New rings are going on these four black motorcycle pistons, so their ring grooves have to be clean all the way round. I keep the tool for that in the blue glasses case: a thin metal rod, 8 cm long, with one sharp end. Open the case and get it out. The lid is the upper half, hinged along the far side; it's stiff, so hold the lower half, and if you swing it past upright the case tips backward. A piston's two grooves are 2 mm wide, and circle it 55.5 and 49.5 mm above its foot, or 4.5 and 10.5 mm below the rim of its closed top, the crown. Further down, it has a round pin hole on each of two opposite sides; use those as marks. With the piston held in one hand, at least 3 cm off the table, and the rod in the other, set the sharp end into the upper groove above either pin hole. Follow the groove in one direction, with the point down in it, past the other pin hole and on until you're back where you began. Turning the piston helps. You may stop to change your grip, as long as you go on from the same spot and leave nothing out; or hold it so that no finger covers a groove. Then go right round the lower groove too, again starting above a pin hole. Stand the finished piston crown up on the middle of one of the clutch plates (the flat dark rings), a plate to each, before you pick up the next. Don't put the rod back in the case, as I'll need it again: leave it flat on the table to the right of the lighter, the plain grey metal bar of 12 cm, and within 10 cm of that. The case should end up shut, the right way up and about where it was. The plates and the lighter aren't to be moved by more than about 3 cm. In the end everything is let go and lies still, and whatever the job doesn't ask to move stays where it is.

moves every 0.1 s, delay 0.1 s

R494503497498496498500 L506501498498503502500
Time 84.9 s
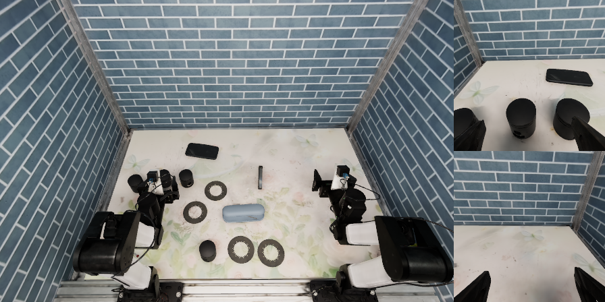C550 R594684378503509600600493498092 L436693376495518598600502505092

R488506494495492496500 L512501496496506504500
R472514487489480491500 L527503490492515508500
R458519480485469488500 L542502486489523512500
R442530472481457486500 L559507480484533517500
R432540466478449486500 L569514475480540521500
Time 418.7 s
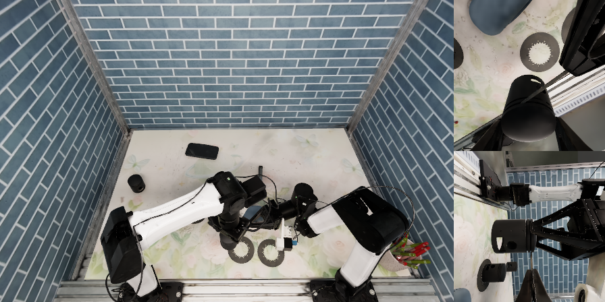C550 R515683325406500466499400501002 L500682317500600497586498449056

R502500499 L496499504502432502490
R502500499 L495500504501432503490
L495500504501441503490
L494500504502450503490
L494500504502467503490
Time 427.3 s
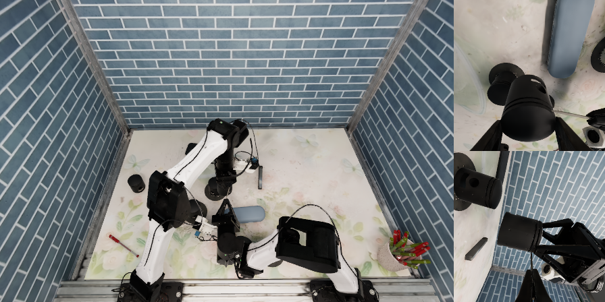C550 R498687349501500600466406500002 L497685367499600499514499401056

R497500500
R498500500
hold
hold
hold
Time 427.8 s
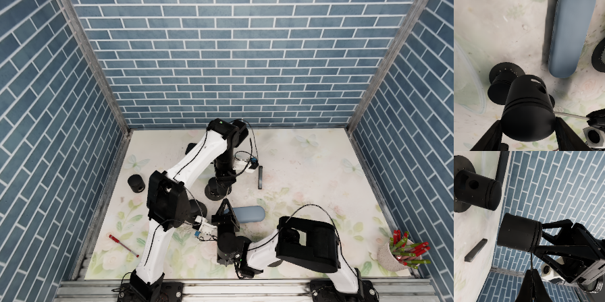C550 R497687349500500600467406500002 L496685367499600499514499401056

R499500500 L501500500500491500490
R498500501 L501500500500482500490
R498500501500498500499 L501500500500464500490
L501500499500451500490
R498499500 L501500499500441499490
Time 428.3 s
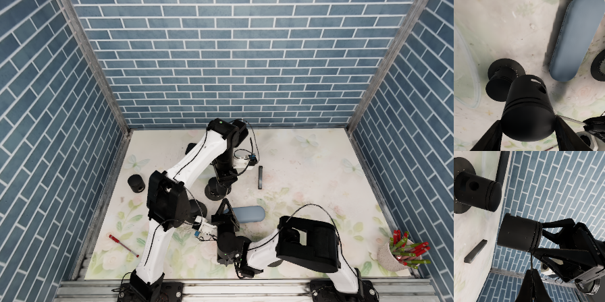C550 R497687350499500600466406500002 L496685368498600499534500406056

R498499499 L502500499500436499490
R498499498 L503500499500433499490
R499499499 L503500499500432498490
L504500499500441498490
L504500499500450498490
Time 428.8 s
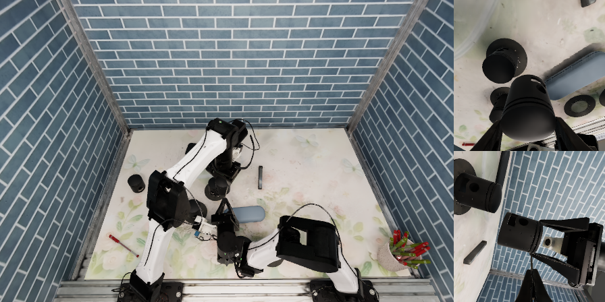C550 R497687350498500600466406499002 L495685368497600499592502462056

L504500499500467498490
L504500499500481498490
L504500498500491498490
L505500498500495499490
L504500498
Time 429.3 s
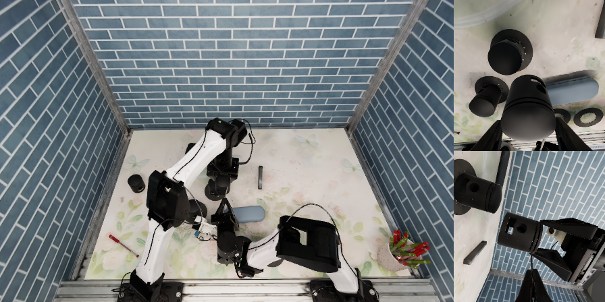C550 R497687350498500600466406499002 L495685368498600499599502488056

L504500498
L504500498
L504500498
L504500498
L504500498
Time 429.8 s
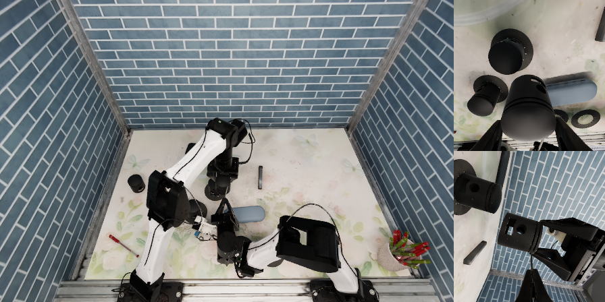C550 R497687350498500600466406499002 L496685368498600499600502490056

L503500498
L503500498
L502500498
L501500498
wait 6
R499500500 L500500498499492499490
L500500499499483499490
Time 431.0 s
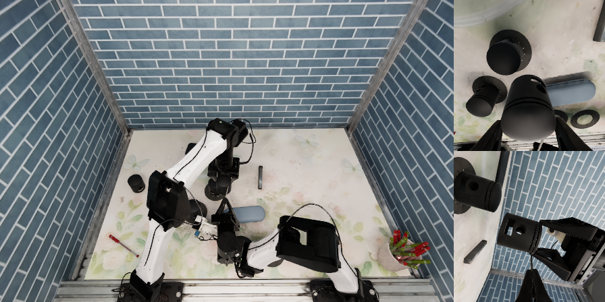C550 R497687350499500600466406499002 L496685368498600500600502491056

R498500499 L500500499499466499490
L500500499499452499490
R498500500 L501500499500442499490
R497500499 L501500500500437499490
R497500499 L502500502501435499490
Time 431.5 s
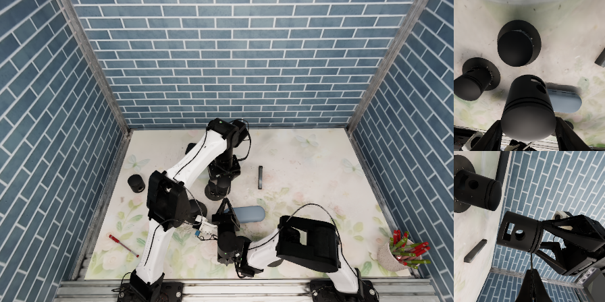C550 R498687350500500600466406500002 L495685367497600498592504540056

R496500498 L503500504502434499490
R496500498 L504500506503433499490
R496500499 L505500507503431498490
R495500498 L505500508504440498490
R496500498 L506500510505450498490
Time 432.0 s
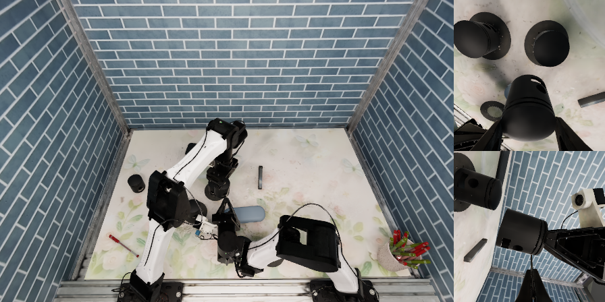C550 R498687350500500600466406500002 L494684365496600494546507589056

R496500499 L506501511505466498490
R496500499 L506501511505479498490
R496500499 L506501512505489497490
R496500499 L506501512505493497490
R496500499 L507501512505496497490
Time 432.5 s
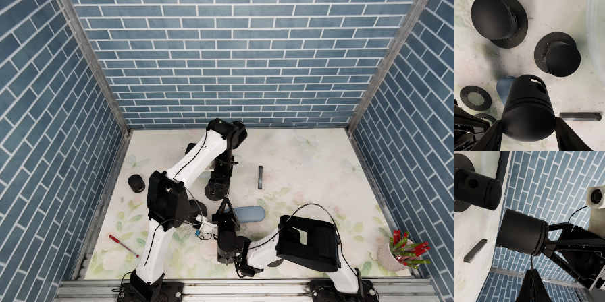C550 R498687350500500600466406500002 L494684365496600493514507599056

R497500499 L507501512505496497490
R497500499 L506501512505498497490
R497500499 L506500512505499497490
R497500499 L506500510505499497490
R497499499 L504500507503500498490
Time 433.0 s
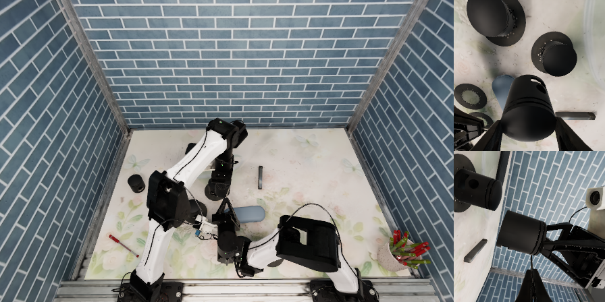C550 R498687350500500600466406500002 L495684366497600495511505599056

R497499499 L503500506503500498490
R497499499 L503500506
R497499499 L503500505
R497499499 L502500504
R497500499 L502500504
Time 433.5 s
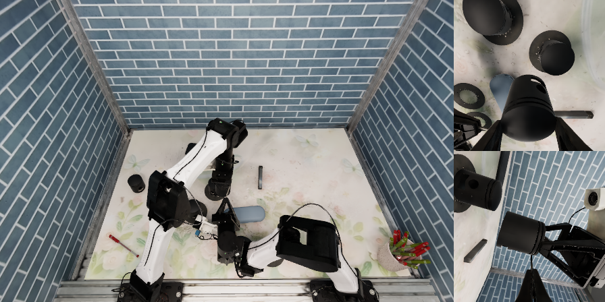C550 R498687350500500600466406500002 L495684367497600496511504599056

R498500499 L502500504
R498500499 L501500503
R498500499 L501500503
R498500499 L501500503
R498500499 L501500502
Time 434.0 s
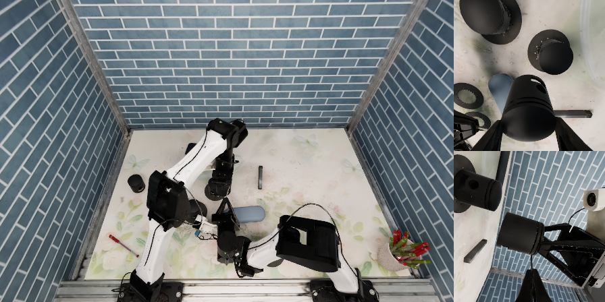C550 R498687350500500600466406500002 L496685367498600497511503599056

hold
hold
R506500503 L494501494497500503490
R523506509499509498499 L481501490495500508490
R528510510498512496499 L477501490495499509490
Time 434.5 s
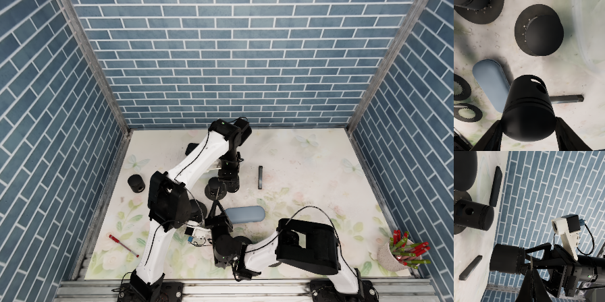C550 R489684347487498599471405494002 L503684370508600502513497599056

R527510509498512496499 L477501491495499509490
R521506505499510497499 L480501493496499508490
R516503502499508498499 L485500494497500506490
R512502500499506498499 L491500495498500504490
R511503500499506498499 L493500495498501504490
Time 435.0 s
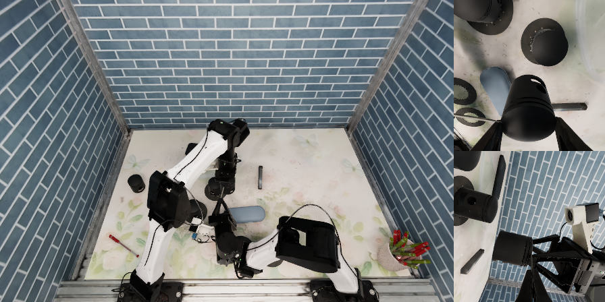C550 R493686349491499600468405496002 L499685369503600500511500599056

R511503500499506498499 L493500495498500504490
R510503501499506499499 L493499495498500503490
R510502501499505499499 L493499496498500503490
R510502502499505499499 L493499496498500503490
R509503502500505499499 L493499496498500503490
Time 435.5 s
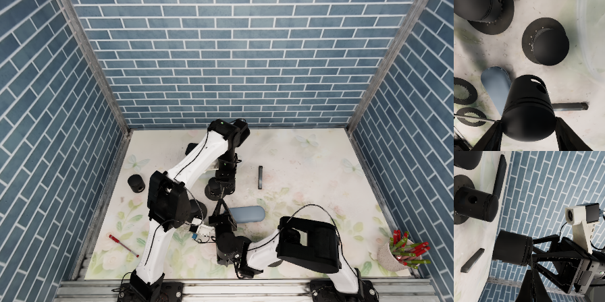C550 R494686349491500600467406497002 L499685368503600500512500599056

R508503502500505499499 L492500496498500503490
R508502502500505500499 L492500496498500503490
R507502502500504500499 L492499496498500503490
R507502502500504500499 L491499496498500504490
R506502502500504500499 L491500496498500504490
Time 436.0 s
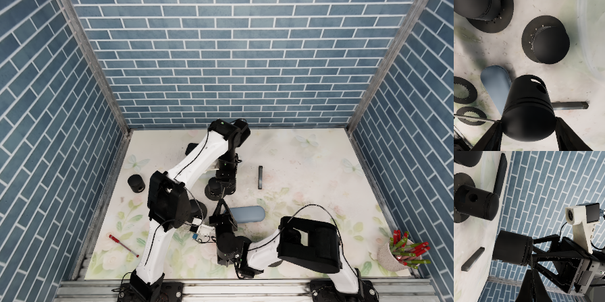C550 R494686349492500600467406497002 L500685368503600500512500599056

R506502502500504500499 L491500496498500504490
R509502501500504499499 L491500496498500504490
R511501501500504500499 L491500496498500504490
R514500501500504500499 L491500496498500504490
R515499501500504499499 L490500496498500504490
R515498502500504499499 L488500496498499504490
R515498502500504500499 L486500497498499505490
R513498502500504500499 L484500497498499506490
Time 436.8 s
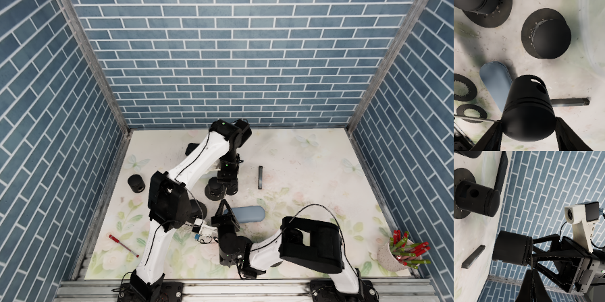C550 R496686348492500600467406497002 L502685368506600499513500599056

R512498503500504500499 L483500497498499507490
R510498503500504501499 L482500498498499507490
R509498503500504501499 L482500498498499507490
R509498503500504501499 L482500498498499507490
R509498503500504501499 L482500498498499507490
R509498503500504501499 L482500498498499507490
R509498503500504501499 L482500498498499507490
R509498503500504501499 L482500498498499507490
R509498503500504501499 L482500498498499507490
R509498503500504501499 L482500498498499507490
R509498503500504501499 L482500498498499507490
R508498503500504501499 L482500498498499507490
R510498503500504501499 L482500497498499507490
R512498504500504501499 L482500498498499507490
R513497504500504501499 L482500498498499507490
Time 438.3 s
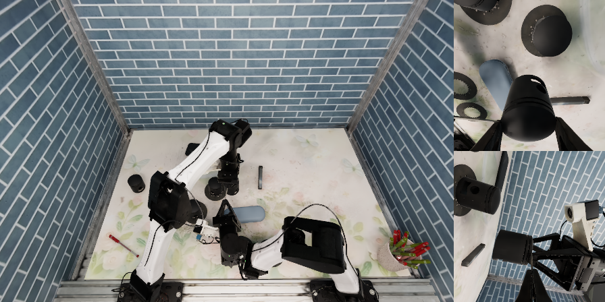C550 R497686348492500600466406497002 L502685368507600499513500599056

R514497504500504501499 L481500498498499508490
R514497504500504501499 L481500498498499508490
R514497505500504501499 L481501497498499508490
R514498505500504501499 L480501497498499508490
R514498505500504501499 L479502498498499509490
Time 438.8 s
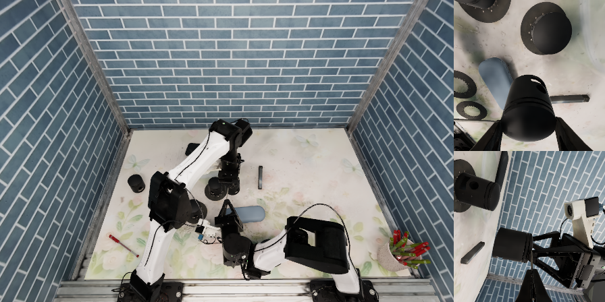C550 R499685348492500600466406497002 L503684368508600500513499599056

R513498505500503501499 L479502498498499509490
R512499505500504501499 L479502498498499509490
R510499506500504501499 L479502498498499509490
R509500506500503501499 L479502498498499509490
R509500506500503501499 L479502498498499509490
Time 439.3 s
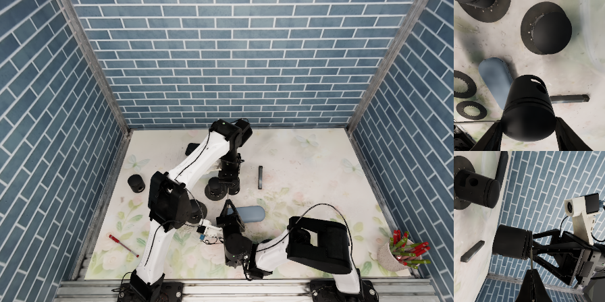C550 R500685348492500600467406497002 L503684368508600500513499599056

R509500506500504501499 L479502498498499509490
R509500506500503500499 L479502498498499509490
R509500506500503500499 L479502498498499509490
R509500506500504500499 L479502498498499509490
R508500506500504500499 L479502498498499509490
R508500506500503500499 L479502498498499509490
R508500506500504500499 L479502498498499509490
R508500506500504500499 L479502498498499509490
R510499506500503500499 L479502497498499508490
R512499506500503500499 L479502498498499508490
R513498506500503500499 L479502498498499509490
R513498507500504500499 L479502498498499509490
R507500507500504500499 L479502497498499509490
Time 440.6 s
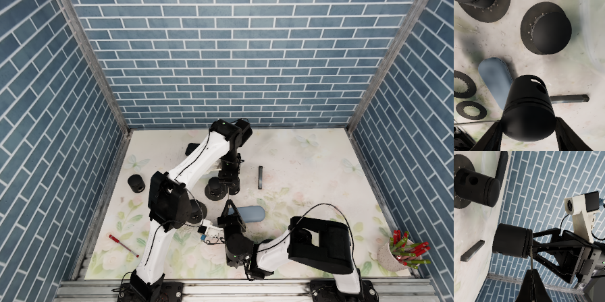C550 R505686348498501600464407500002 L500684369504600502513498599056

R488496505501498503499 L488502493496499505490
R464495496501488504499 L507502491496501498490
R451496494502484504499 L515502491497502495490
R448500490501482503499 L516502492497502495490
R449502488501481502499 L513502495498501495490
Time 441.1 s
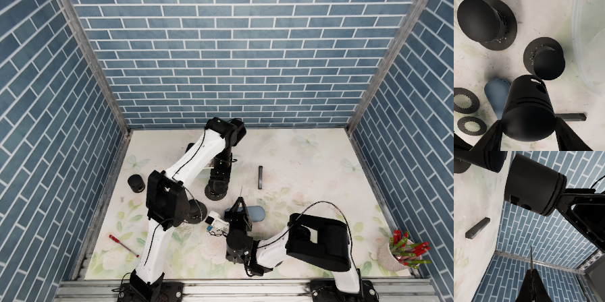C550 R510686350513501599465406505002 L494684369496600500511501599056

R454499489501481502499 L508502498499500496490
R458498489501481503499 L504502501
R461499489501481503499 L503501502
R462500488501481503499 L502499504
R462500489501481503499 L502499505
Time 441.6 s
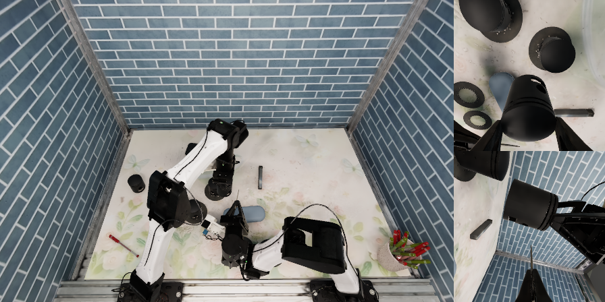C550 R507687347513501599465406505002 L496685367499600496512504599056

R465500490501481503499 L502499505
R468500491501481503499 L502499505
R469500492501481503499 L502499505
R468499493501481503499 L502499505
R465497494501480504499 L503499504
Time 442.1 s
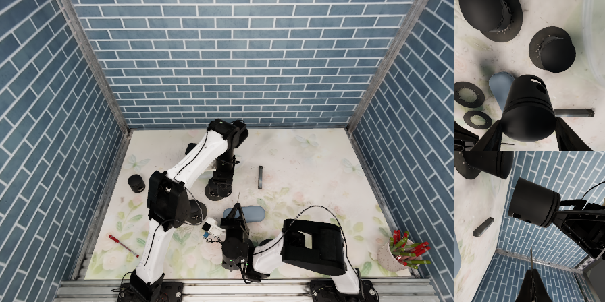C550 R508688346514501599464407506002 L496685367499600496512504599056

R464496494502480504499 L503499504
R464496494502480504499 L502499505
R464496494501480504499 L502499505
R466498496501481502499 L502499505
R469498498501483501499 L503499504
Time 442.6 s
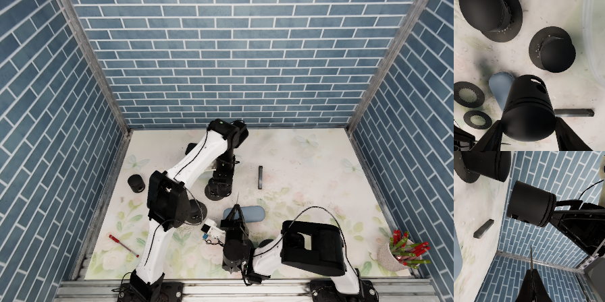C550 R506688344510500599466406504002 L496685367499600496512504599056

R473498500501485501499 L502499504
R476498500501487501499 L502499504
R480497500501489501499 L501499503
R485498500501491500499 L501499502
R490499500500494500499
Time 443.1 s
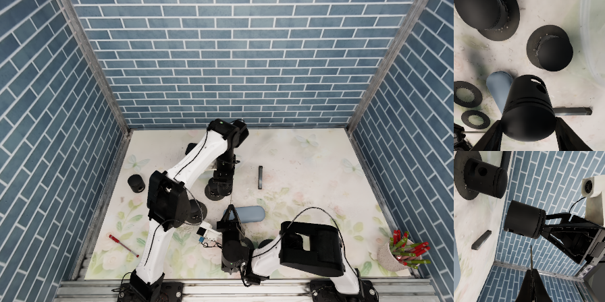C550 R502687344502500600467406501002 L497685367500600498512502599056

R494500500500496500499
R497500500
hold
hold
hold
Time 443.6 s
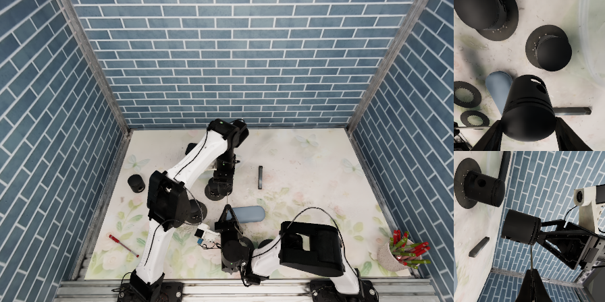C550 R499687344497500600467406499002 L497685368500600498512502599056

hold
hold
hold
hold
hold
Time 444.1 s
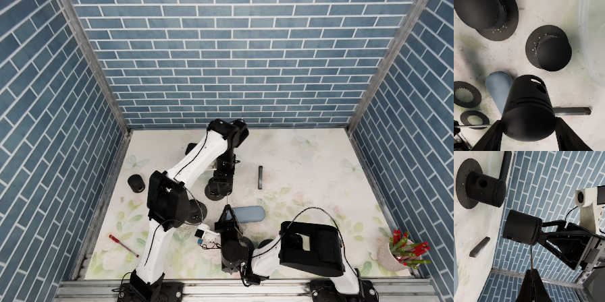C550 R499688344497500600467406499002 L497685368500600498512502599056

R501498500500501502499 L500500500500509500490
R501498499500501504499 L500500500500518500490
R502497499500501507499 L500500500500535500490
R503497499500502510499 L500500500500548500490
R503496500500502512499 L500500500500558500490
R504496501500502513499 L500500500500563500490
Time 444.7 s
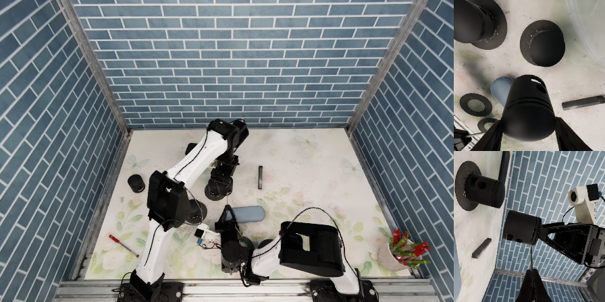C550 R500688344497500600472404499002 L497685368500600498547502588056

R503495502500503515499 L500500500500565500490
R504494503500503515499 L500500500500566500490
R504494506500503516499 L500500500500567500490
R505494508500503515499 L500500500500568500490
R504494507500503514499 L500500500500559500490
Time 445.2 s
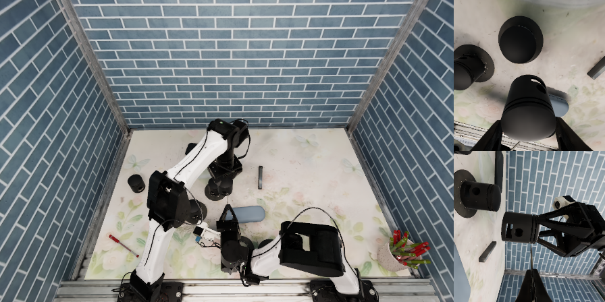C550 R500687344498500600487401500002 L497685367499600498595501532056

R504494508500503512499 L500500500500550500490
R504495506500502508499 L500500500500533500490
R504496505500502505499 L500500500500521500490
R504496504500502503499 L500500500500511500490
R504495504 L500500500500507500490
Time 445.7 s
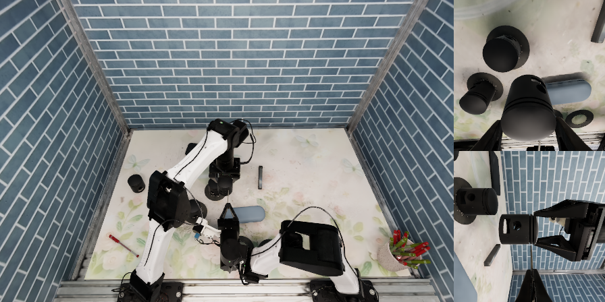C550 R500687345499500600496400500002 L497685367499600498600500493056

R504495504 L500500500500504500490
R503495503 L500500500500503500490
R502495502
R501495501
R500496500
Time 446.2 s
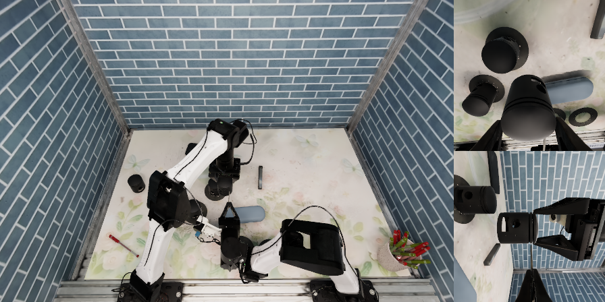C550 R501686346501500600497400500002 L497685367499600498599500489056

hold
hold
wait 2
R500501500 L500500500500515500490
L500500500500530500490
R499501503500498500499 L500500500500527500490
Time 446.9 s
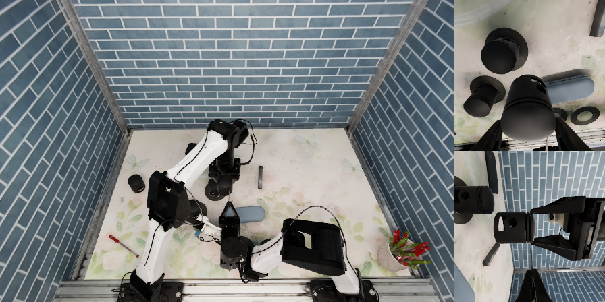C550 R501686346501500600497400500002 L497685367499600499598500479056

R498501506 L500500500500518500490
R498501507500497500499 L500500500500509500490
R497501506500496500499 L500500500500505500490
R495501505500496500499
R496501503500496500499
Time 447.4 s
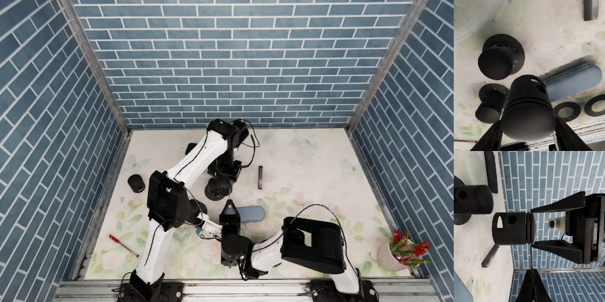C550 R501686348501500600497400500002 L497685367499600499593500464056

R497501501500497500499
R497500500
R497501500
R497501500
R497500500
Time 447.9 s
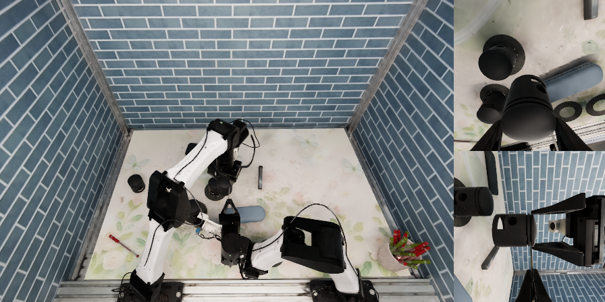C550 R501686349500500600498400500002 L497685368499600499593501463056

R498500500
hold
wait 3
R499501500
L501500499499493499490
L501500499499486499490
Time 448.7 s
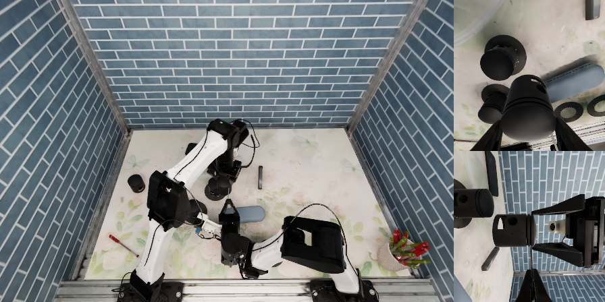C550 R500686349499500600498400500002 L497685368498600499593501464056

L501500499499473499490
L502500499499462499490
L502500499500455499490
L502500500500451499490
L503500500500450499490
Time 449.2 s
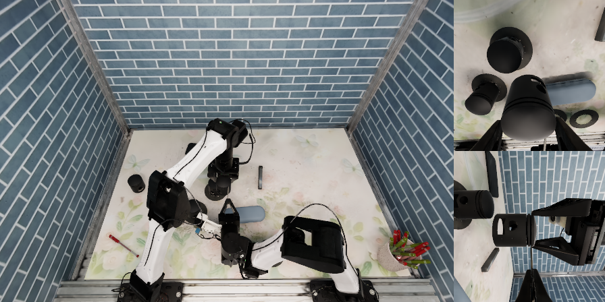C550 R500686349498500600497400500002 L496685368498600499600502498056

L503500500500449499490
L503500500500448499490
L503500500500448499490
L503500500500448499490
L503500500500448499490
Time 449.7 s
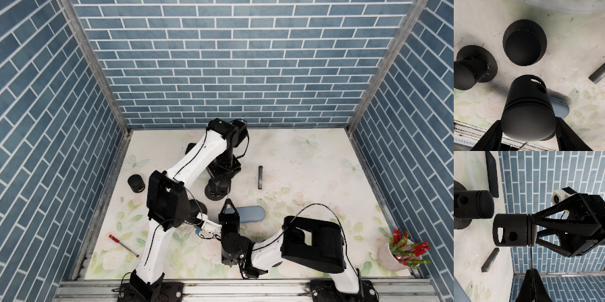C550 R500686349498500600497400500002 L496685368498600499581503559056

L503500500500448499490
L503500500500448499490
L503500500500455499490
L502500500500461499490
L502500500500474499490
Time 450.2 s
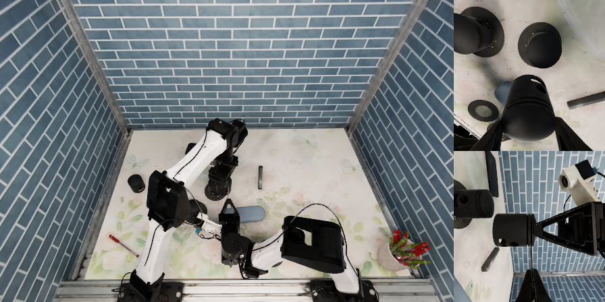C550 R500686349498500600497400500002 L496685368498600498537502593056

L502500500500484499490
L502500500500491499490
L502500500500495499490
L502500500500497499490
L502500500
